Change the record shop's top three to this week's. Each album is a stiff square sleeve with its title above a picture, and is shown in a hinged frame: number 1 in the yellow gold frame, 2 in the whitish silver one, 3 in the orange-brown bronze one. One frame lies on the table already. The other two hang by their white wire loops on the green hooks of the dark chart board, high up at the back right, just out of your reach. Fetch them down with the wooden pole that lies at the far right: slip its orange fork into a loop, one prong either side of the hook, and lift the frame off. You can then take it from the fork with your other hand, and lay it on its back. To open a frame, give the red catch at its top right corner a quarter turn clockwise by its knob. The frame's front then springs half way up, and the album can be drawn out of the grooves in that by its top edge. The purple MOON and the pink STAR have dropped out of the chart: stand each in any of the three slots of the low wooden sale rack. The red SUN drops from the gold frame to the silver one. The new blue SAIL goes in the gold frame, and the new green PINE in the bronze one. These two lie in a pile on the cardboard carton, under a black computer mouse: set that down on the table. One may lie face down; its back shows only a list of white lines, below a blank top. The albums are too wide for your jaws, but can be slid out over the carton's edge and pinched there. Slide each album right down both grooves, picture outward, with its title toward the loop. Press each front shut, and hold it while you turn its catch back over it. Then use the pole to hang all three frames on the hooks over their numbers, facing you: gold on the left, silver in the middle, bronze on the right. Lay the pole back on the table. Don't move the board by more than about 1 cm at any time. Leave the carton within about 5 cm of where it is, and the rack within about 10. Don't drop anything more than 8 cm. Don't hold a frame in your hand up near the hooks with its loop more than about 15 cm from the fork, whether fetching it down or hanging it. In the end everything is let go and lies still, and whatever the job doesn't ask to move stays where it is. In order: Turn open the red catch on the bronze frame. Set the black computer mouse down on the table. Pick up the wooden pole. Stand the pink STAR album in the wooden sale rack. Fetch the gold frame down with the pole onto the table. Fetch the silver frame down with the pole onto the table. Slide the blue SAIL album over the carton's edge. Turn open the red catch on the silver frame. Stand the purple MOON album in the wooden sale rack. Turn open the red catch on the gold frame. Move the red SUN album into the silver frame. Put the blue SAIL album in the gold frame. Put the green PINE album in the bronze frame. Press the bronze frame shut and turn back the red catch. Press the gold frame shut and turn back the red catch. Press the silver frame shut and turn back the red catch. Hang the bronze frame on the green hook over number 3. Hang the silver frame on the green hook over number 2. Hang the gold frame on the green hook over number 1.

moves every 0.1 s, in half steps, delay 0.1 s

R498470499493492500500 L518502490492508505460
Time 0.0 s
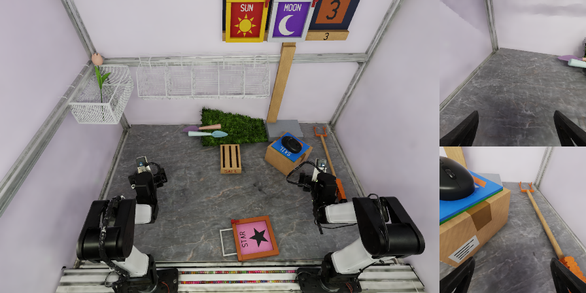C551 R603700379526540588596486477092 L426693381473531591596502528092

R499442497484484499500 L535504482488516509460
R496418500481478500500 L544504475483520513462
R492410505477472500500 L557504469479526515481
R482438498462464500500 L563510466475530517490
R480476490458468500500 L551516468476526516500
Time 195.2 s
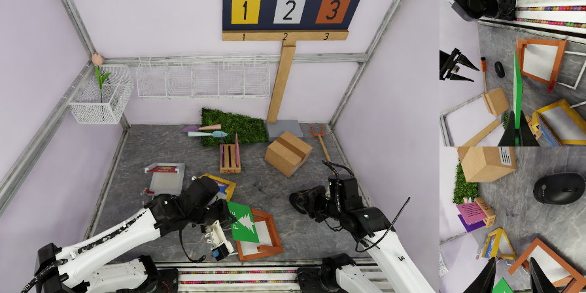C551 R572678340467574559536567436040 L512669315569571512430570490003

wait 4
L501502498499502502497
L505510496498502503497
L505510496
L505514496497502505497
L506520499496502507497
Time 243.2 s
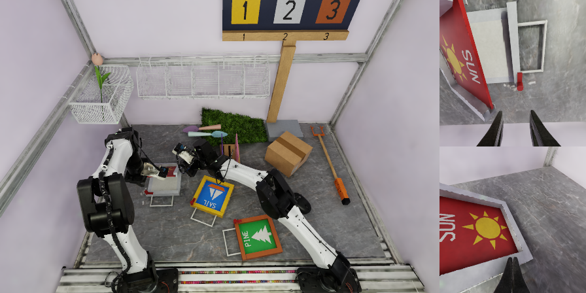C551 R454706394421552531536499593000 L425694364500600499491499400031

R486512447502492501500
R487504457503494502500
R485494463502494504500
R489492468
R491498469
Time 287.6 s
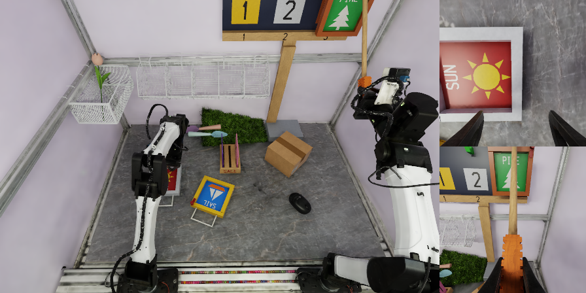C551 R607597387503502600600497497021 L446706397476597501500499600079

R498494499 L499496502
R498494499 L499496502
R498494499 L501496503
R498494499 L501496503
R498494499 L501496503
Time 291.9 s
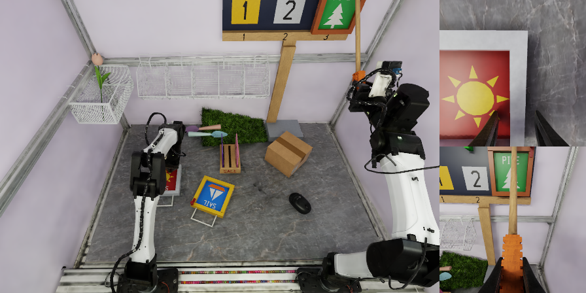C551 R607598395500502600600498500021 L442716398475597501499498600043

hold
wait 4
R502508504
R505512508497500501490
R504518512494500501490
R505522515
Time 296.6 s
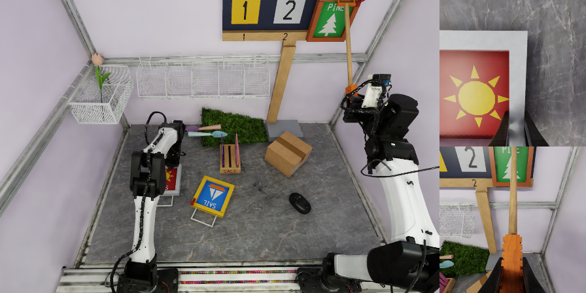C551 R606609393500511599600499500021 L442714398475597502499498600016

R496514465 L523410474497502501490
R498518473 L520418475
R495516474 L521416473500510500490
R492518471 L520412468502518501490
R484530469 L520408468507530500490
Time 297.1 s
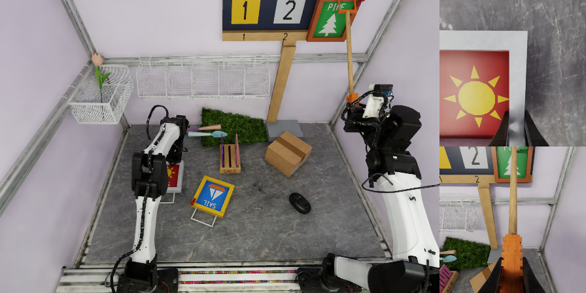C551 R605613386501512599600500499021 L446706397475597502502499600016

R477526472 L523408467512542500490
R470520479507496500490 L523418470512550503490
R465520485510496499490 L525428483517556503490
R462522488512496500490 L526436492518558504490
R462520488512496500490 L524438496519558507490
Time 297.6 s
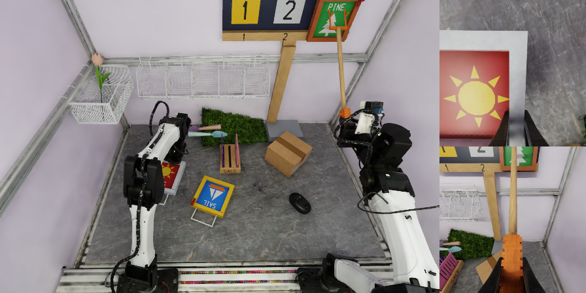C551 R600622379499514599600499501021 L451696391477597511526495596016

R464516490513496501490 L523436500523558509490
R465512488514496500490 L522434502524558510490
R463512487513498501490 L522432502525558513490
R462512486512498500490 L520430505527556514490
R463510484511498502490 L518432509527556517490
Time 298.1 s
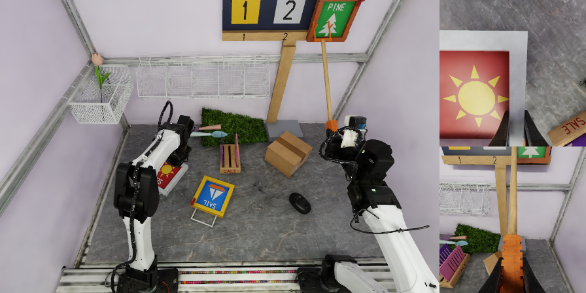C551 R591630375495511599600498506021 L456691388481595524557491582016

R464510482511498502490 L517434511526556519490
R464512482511498502490 L518434513528554520490
R464514482508498503490 L518434513530554521490
R465514481508498503490 L519432514531554522490
R465512481505500503490 L520430517530552523490
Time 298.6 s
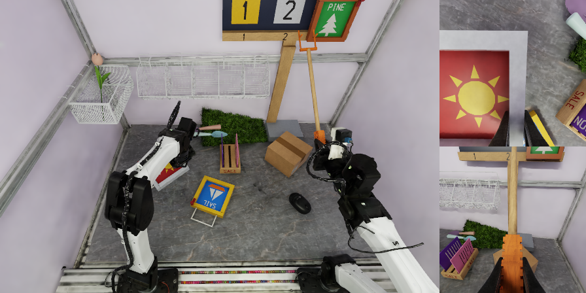C551 R582636370490509599599497510021 L460686387485591538581490557016

R464512478505500503490 L521428523532552524490
R464512478505500503490 L521428523534550526490
R467514477502500504490 L520430522535550527490
R467514477 L521428523537548528490
R465514476500500504490 L521424527537548528490
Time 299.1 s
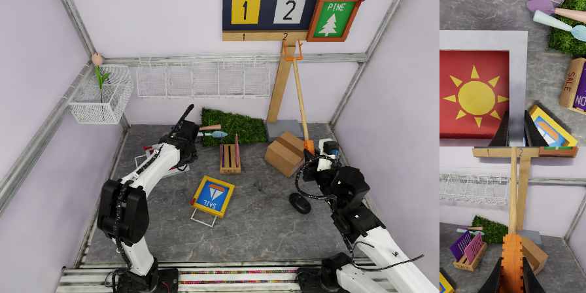C551 R573641363486509599599497514021 L465682387489586550596497528016

R466518474 L523422531539546529490
R468518476498502503490 L522422533540546530490
R467520473496502502490 L524422534540544530490
R467520473493502503490 L524422534542544531490
R469522471492502502490 L525418536544542532490
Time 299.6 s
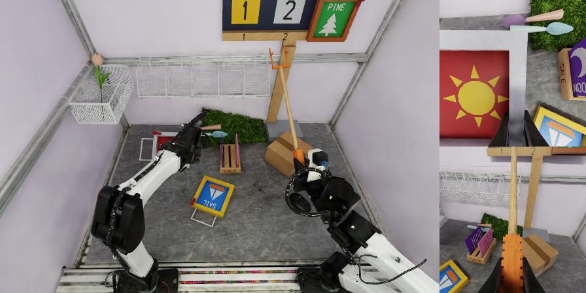C551 R564643356481509598598497519021 L469678389492578562599511498016

R469526471490504501490 L526416537544542532490
R470528469488504500490 L527412540547540531490
R470528469487504499490 L526410542547538531490
R472528469487504499490 L527410540548536532490
R472524469487504499490 L528408543550536533490
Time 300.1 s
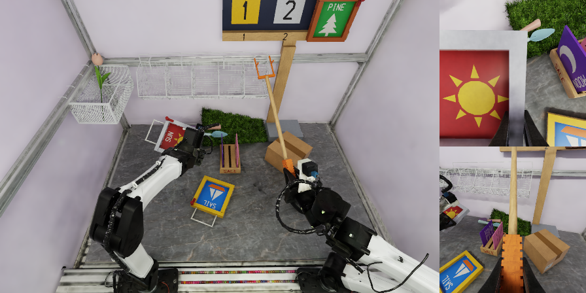C551 R556646349477512597597498524021 L473676392496570571593530476016

R471518468487504499490 L529406544550536533490
R471512468487504499490 L528404546550534533490
R471504468487506499490 L530402547552532534490
R469502467487506499490 L532408548552530534490
R469502467485506498490 L533416549551530536490
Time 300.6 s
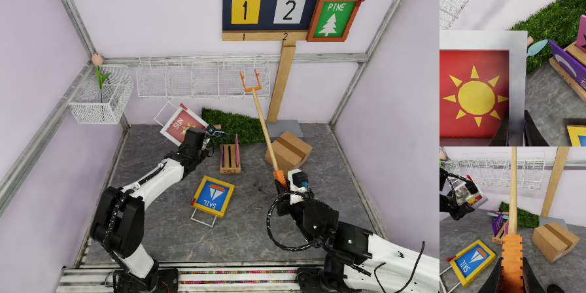C551 R547649340472519594596499529021 L478671398501556583574556462016

R472502466486506496490 L532424551550526538490
R474502465484506495490 L532428551550526538490
R475500464484506495490 L535428550550524538490
R475498464484506495490 L535422550550524538490
R488502478490508494490 L537418551552522537490
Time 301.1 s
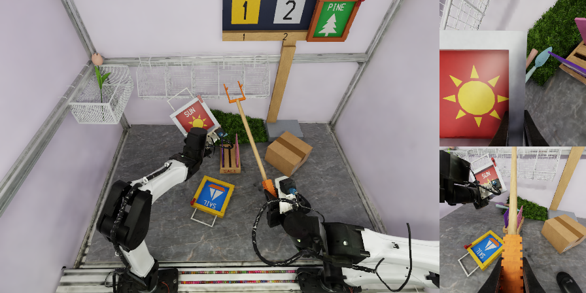C551 R537649331469528591595500533021 L483669405504542591549578461016

R503508492494510494490 L538414552552520537490
R512508503499510494490 L544410551554518534490
R510502504500508496490 L548402551554516531490
R507500504500506496490 L555390548554514526490
R507500504500506496490 L559382546555512525490
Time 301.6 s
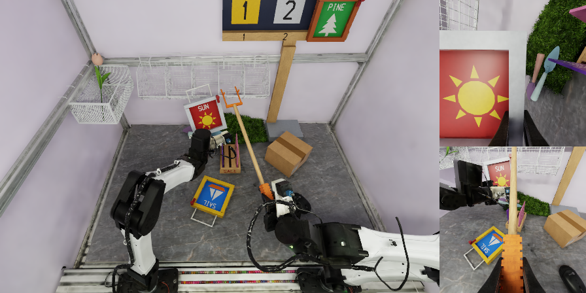C551 R536649329470532590595500532021 L488671413506531595520593469016

R503498502502506497490 L560382537553510521490
R503496502 L556390528547508515490
L546396521541504509490
L537400516537502504490
L532404513535502500490
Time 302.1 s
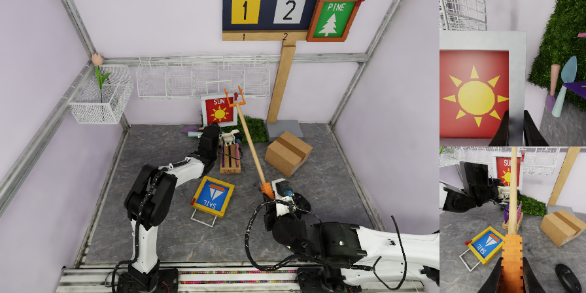C551 R537649330473532591596498529021 L498667419510519598501598481016

L528410508533502497490
L526414507531500496490
L526416507529500495490
L526414507529500492490
L525414506529502492490
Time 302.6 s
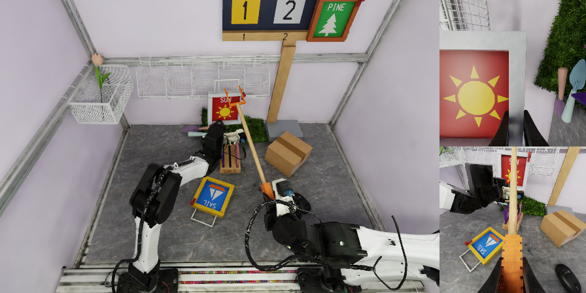C551 R537649329473532591596499529021 L502665421510514598494599486016

L518416504527500491490
L512418503526500488490
L509420501525500487490
L508422503525500487490
L508422503523500486490
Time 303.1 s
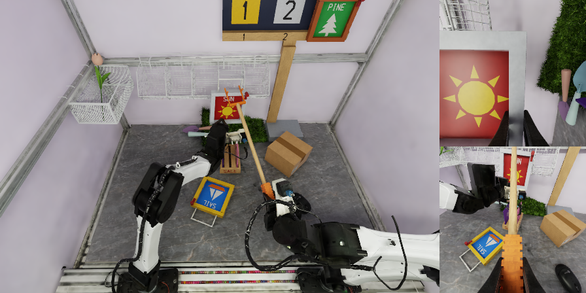C551 R537649329473532591596499529021 L504664421511513599491599488016

L508422503523500486490
L507428500523500486490
L504446498516500489490
L501464498511500493490
L498476499508500495490
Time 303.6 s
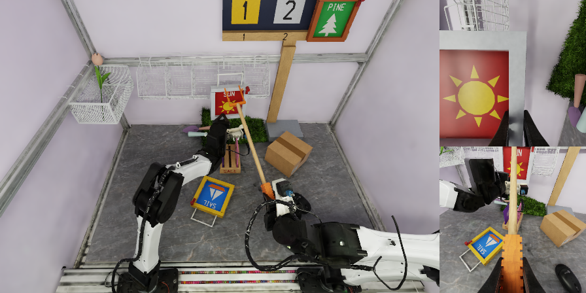C551 R537649329473532591596499529021 L505657422511505599496600496016

L498482499
L498490499
L498494499
L498496499
L498496499
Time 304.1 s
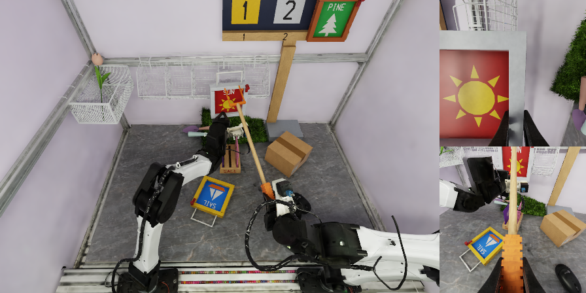C551 R537649329473532591596499529021 L506655422511502599497600499016

L498496499
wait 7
R488496516499506497490
R477490533499512494490
R470486545499516494490
R473486547499516494490 L500504500
R475484541499512497490 L500504500
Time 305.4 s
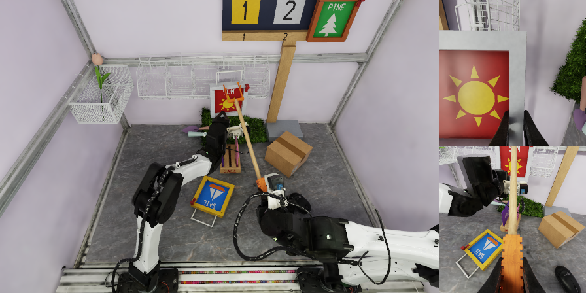C551 R533648334479533592597495523021 L505654422511501599498600499016

R473484535499510497490
R474486531498508499490
R472488530498508499490
R475490529498508499490
R479492527498506499490
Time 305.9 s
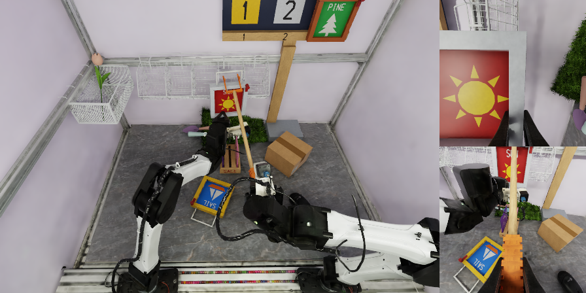C551 R527644340486533593598495517021 L505654422511502599497600499016

R487498520
R492496516498504499490
R491494515499504502490
R491490511
R497492508499502502490
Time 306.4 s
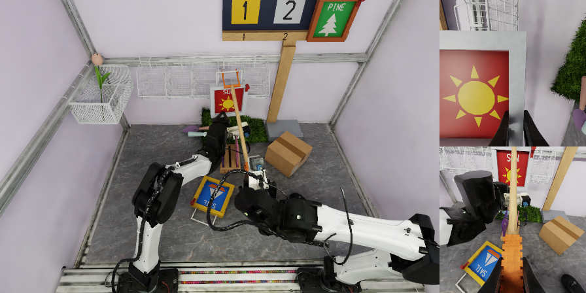C551 R523642344488533594599496514021 L505654422511502599497600499016

R503492502501500503490
R506492499
R504494500
R506494501
R508494503
R508494503
R508494503
R508494503
R506494501
R504494500
R504494500
R504494500
R504494500
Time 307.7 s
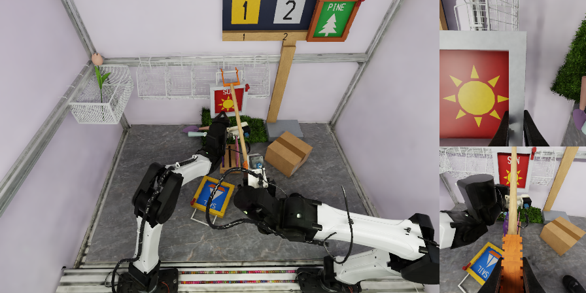C551 R523641344487533594599497514021 L505654422511502599497600499016

R503496502
R502496501
hold
hold
L500502500500500500540
L500502500500500500540
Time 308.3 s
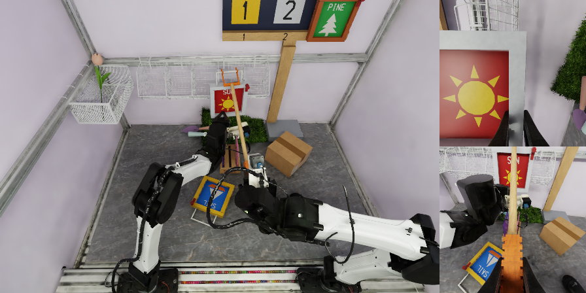C551 R523641344487533593599497515021 L505654422511501599497600499020

L500502500500500500540
L500504500497500501517
L500504500497500501510
L500504500
L500504500
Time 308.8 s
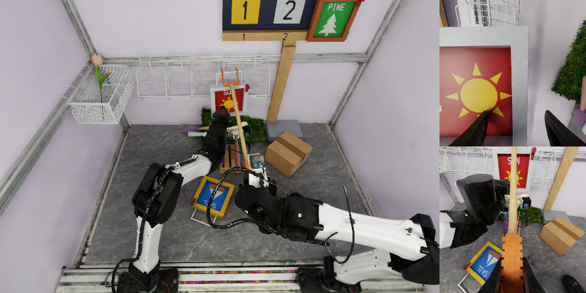C551 R523640344487533593599497515021 L505654422511501599498600499069

L500504500
L500506500
R497490501501502506490 L497504470
R495482504503502507490 L495504440
R493478503503500507490 L493504428
R493486503 L496498422500502493500
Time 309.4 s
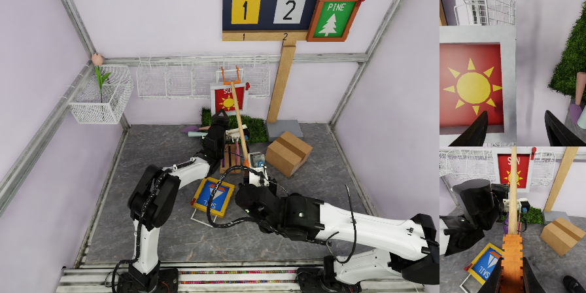C551 R523639344487532594599498515021 L504655416511504599496600497069

R496494502 L496500422498500487500
R496498502 L495510436489500477500
R496500502 L501514453482502465500
R508492495503502502490 L502522471474500458500
R520484487 L502542473465500457500
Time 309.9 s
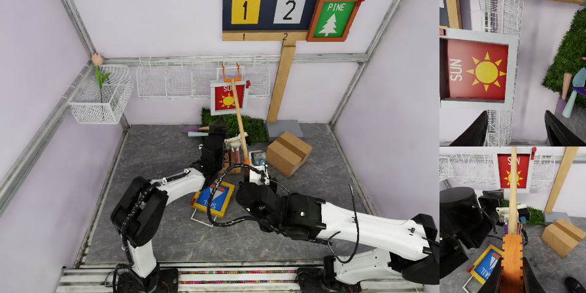C551 R522637344486532594599500515021 L504651403513505599508599494069

R535474482508504503490 L505554473460500459500
R547468477509504501490 L508558472458498458500
R553468479510504499490 L508554472458496458500
R553478483509504494490 L509548470459494456500
R551488489508504491490 L510542473461492457500
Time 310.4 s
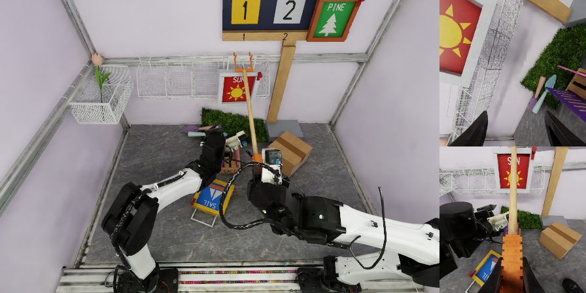C551 R529629341486526596599506513021 L503656398514522596534590474069

R547496492508502486490 L510534473462492455500
R544498497507502485490 L511532474462490455500
R543492503507500488490 L512534472462488455500
R540486511508500491490 L512534472461486457500
R539486517508500491490 L511536471463484458500
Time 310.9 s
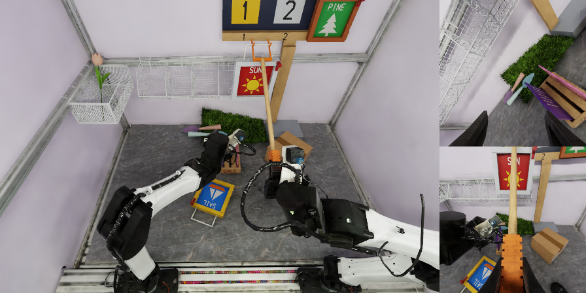C551 R540622340489520597599504510021 L504660394515538591559571461069

R535484524507500493490 L511536471461482460500
R526484526507496493490 L509536470461480460500
R519488530507492493490 L511536471460478461500
R514488535506488494490 L508538472461474464500
R508488540506486494490 L508544472460472466500
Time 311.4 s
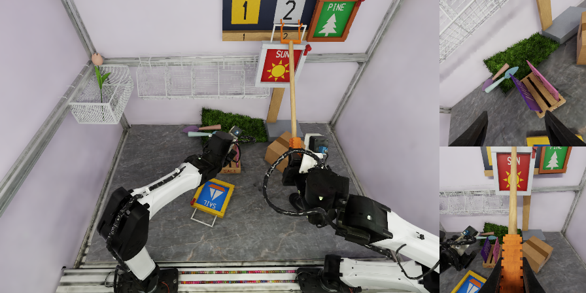C551 R553615346498513599600503501021 L505663389516552584579545457069

R504484543506482494490 L507552474459472468500
R498484546508480495490 L507562474458470469500
R496480549507478497490 L509568475456470473500
R492474551510478499490 L509572475456468475500
R491468553511476502490 L509570475458466476500
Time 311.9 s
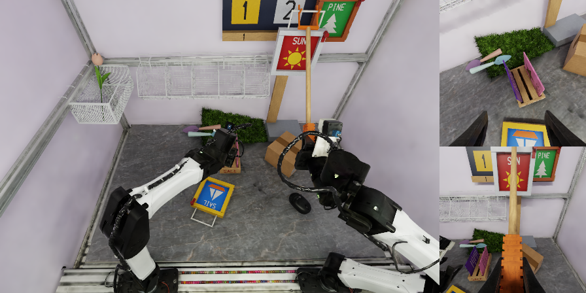C551 R563611355504510599600500496021 L505665386515563576593517468069

R486462557512476503490 L507568474458464476500
R486458560514476504490 L505568473459462479500
R482456559514474504490 L505566473460460480500
R480454558514474504490 L505568473459460482500
R476454558514474504490 L503568472460458485500
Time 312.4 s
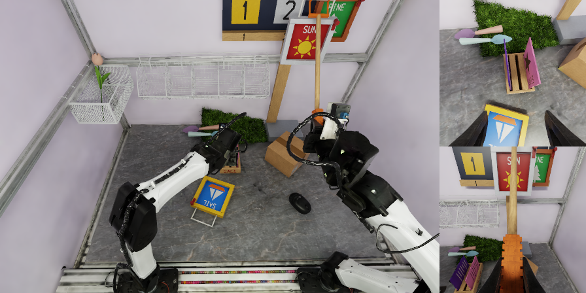C551 R570609366506508599600499494021 L506670383512574567599497486069

R472454556516476505490 L501568472459456486500
R468454551516478505490 L499568471461456487500
R468454548516478505490 L499570471461454490500
R465454544516480505490 L498570468462454493500
R465452542514482504490 L498570468464452494500
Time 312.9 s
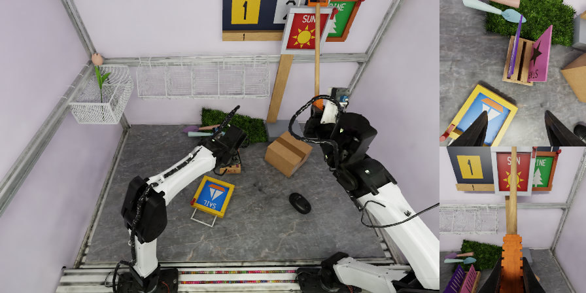C551 R573605377505507600600499495021 L506676380506584554597481518069

R463454541514482504490 L497570467464452497500
R465456542514484504490 L494568468463450498500
R468466529512484503490 L494568468465450500500
R470472519512484503490 L492568467466450502500
R471474508511484505490 L490570463465448504500
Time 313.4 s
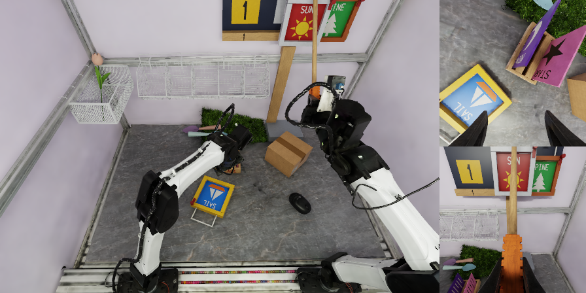C551 R571602384505506600600499495021 L507681378500591542585478548069

R472472506513484506490 L490570463466448505500
R472472506513484506490 L490570463467448508500
R472474506511484505490 L486570461468448511500
R475476506511484505490 L487568464468446513500
R479480503510488504490 L484570462469446516500
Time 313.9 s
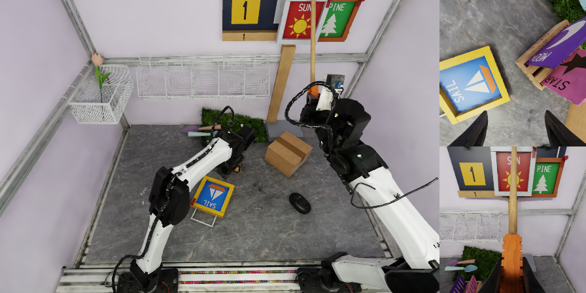C551 R570600385502504600600500498021 L508688377493595530564481575069

R487486502506492501490 L483574466471452517500
R493494500 L482576468471458517500
L481566470475472517500
R500504500 L481562474479482515500
R502504501 L479556477481488516500
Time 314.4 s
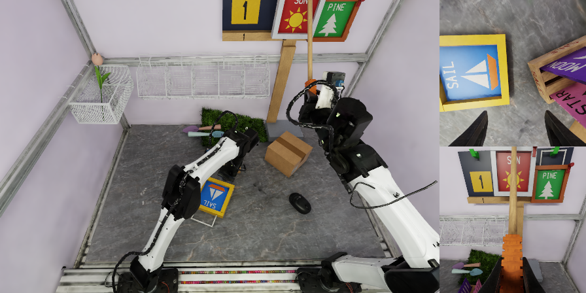C551 R567598385497500600600501503021 L509695376487597519542488590069

R502504501 L480556483482492514500
R502504501 L482560484481494516500
R501504498 L482560484482496514500
L482556487483498516500
L481554488484498514500
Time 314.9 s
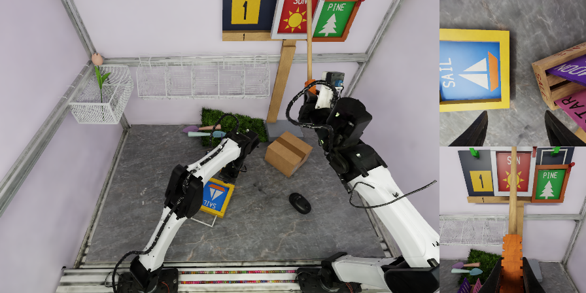C551 R567598385497500600600501503021 L509698377485597517538490592069

L481552488484498514500
L481546488484498514500
L480542487485498512500
L481538486485498512500
L477540484485500512500
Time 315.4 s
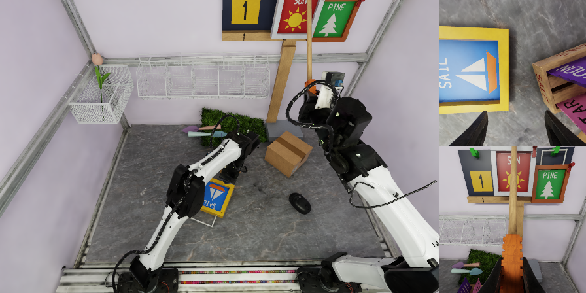C551 R567598385497500600600501503021 L510700377485597516538491592069

L477538484485500512500
L480536483485500512500
L483530482488500511500
L488518485490502508500
L494504491495502504500
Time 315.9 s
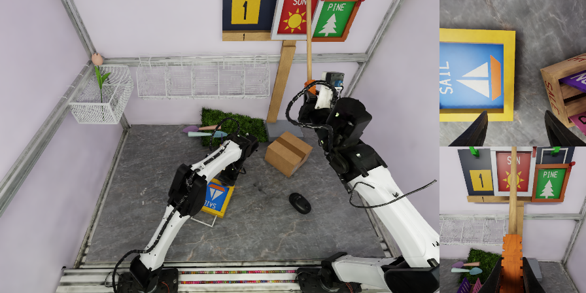C551 R567598385497501600600501503021 L508705376480597511537497593069

L498496496
hold
hold
L502496501
L503496502
